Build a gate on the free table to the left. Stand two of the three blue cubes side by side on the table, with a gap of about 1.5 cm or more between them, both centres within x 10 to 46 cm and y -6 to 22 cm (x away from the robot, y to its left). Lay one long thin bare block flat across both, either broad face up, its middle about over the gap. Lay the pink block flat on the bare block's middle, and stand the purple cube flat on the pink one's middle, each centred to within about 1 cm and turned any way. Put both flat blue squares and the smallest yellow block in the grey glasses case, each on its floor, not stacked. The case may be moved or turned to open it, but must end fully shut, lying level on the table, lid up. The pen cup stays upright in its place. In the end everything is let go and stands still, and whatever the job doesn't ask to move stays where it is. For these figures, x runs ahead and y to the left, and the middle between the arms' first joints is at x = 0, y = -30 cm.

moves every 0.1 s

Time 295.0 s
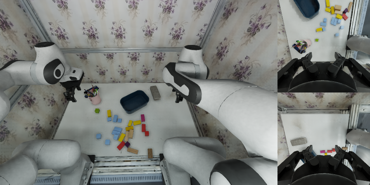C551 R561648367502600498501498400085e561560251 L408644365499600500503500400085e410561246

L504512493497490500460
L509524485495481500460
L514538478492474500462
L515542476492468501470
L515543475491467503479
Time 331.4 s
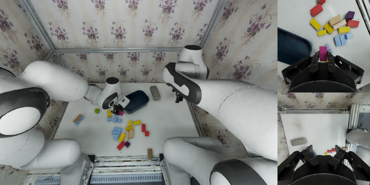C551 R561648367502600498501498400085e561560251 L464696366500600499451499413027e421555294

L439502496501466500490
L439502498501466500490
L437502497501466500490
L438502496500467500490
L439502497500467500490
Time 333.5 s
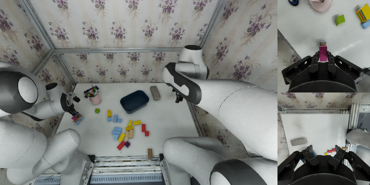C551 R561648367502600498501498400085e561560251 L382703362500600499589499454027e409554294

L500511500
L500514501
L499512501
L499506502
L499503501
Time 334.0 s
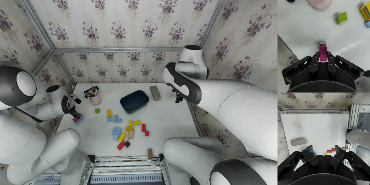C551 R561648367502600498501498400085e561560251 L382708362500600499589500454027e405555299

L499502501501500501514
L499502501501500501512
L500502500500500500512
L500501500500500499506
hold
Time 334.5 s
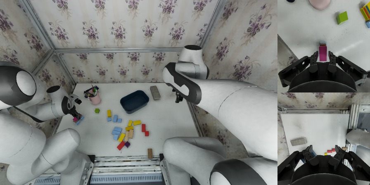C551 R561648367502600498501498400085e561560251 L382709362500600500589500454039e405555299

hold
hold
hold
L503487501
L507473501
L531471503500511500505
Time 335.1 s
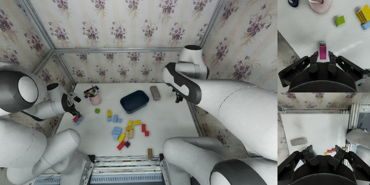C551 R561648367502600498501498400085e561560251 L384702363500600500587500450040e410554293

L553481504499522500505
L567497502499525500500
L564501500500525500500
L563502494501526500500
L564502491501526499500
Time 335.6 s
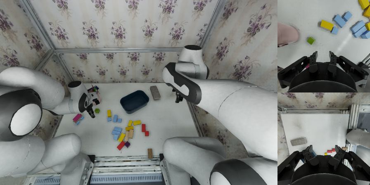C551 R561648367502600498501498400085e561560251 L418700363499600500553500415044e419553285

L562502485500526499500
L561502482500526500500
L559502476500526500500
L558503472500526500500
L554503466500526499500
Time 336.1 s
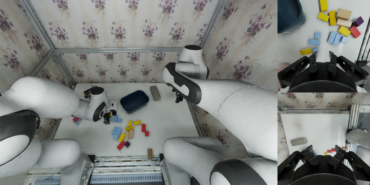C551 R561648367502600498501498400085e561560251 L450701351499600500503500400044e422554280

L552503462500526499500
L548503457500526499500
L545502455500526500500
L540502453500525500500
L537502453500524500500
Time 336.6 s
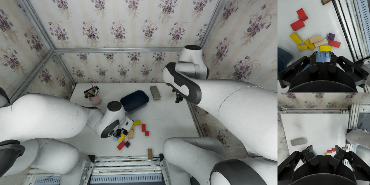C551 R561648367502600498501498400085e561560251 L475703328499600500454500411044e423554274

L529504459500521499500
L523506465500517499500
L512510478500510499500
L508512486500504500500
L503507496
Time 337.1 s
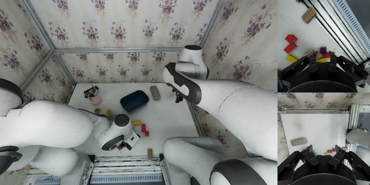C551 R561648367502600498501498400085e561560251 L484707314500600500436500423044e425554276

L501502500
L499498502
hold
hold
hold
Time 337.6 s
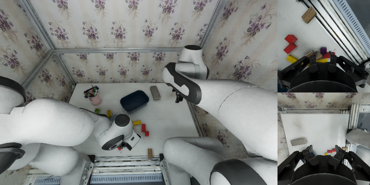C551 R561648367502600498501498400085e561560251 L484707314500600500436500423044e425554278

hold
hold
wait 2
L500510500500502500500
L500521500500503500500
L501526501
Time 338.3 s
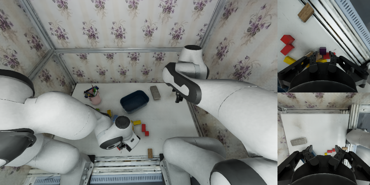C551 R561648367502600498501498400085e561560251 L483711314499600500434500425044e427555286

L502525502e508512574
L502519501e508512553
L502518498e510512540
L500514498e508509526
L501506501
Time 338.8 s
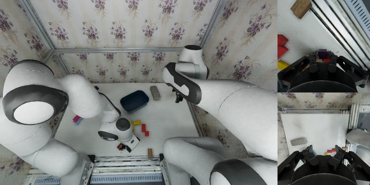C551 R561648367502600498501498400085e561560251 L483719314499600500434499425044e431560306

L502498501500500499460
L501498499500500500460
L500499499500500500460
L500500499500500500467
L501500499500500500472
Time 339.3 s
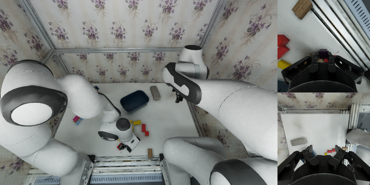C551 R561648367502600498501498400085e561560251 L484718314499600500434500425028e430559305

L501500499500500500472
L502487499500500500472
L502474498
L488464516500492500490e486484401
L476462530500485500490e484490398
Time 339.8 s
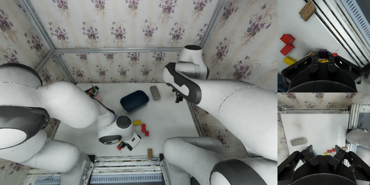C551 R561648367502600498501498400085e561560251 L484712317498600501437500423028e427556291

L462466549499474499490e485495421
L452469563499466497490e487498442
L443477566499463497490e491500467
L444488559499469498490
L451497543499472500490
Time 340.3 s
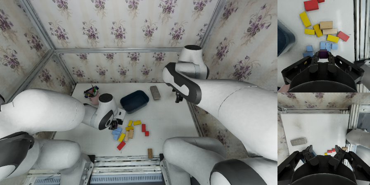C551 R561648367502600498501498400085e561560251 L459702344500600500488500401028e424554274

L451495540500473500490
L443493535500473501490
L440493532500473500490
L438493525500473500490
L437494520499472500490
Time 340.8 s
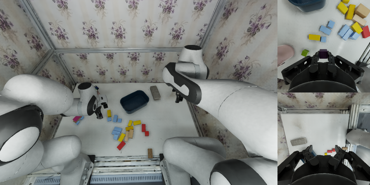C551 R561648367502600498501498400085e561560251 L428698361500600500541500409028e423554279

L435494513499473501490
L434493511500473500490
L435494504500473500490
L436494500500474500490
L446497497499478501490
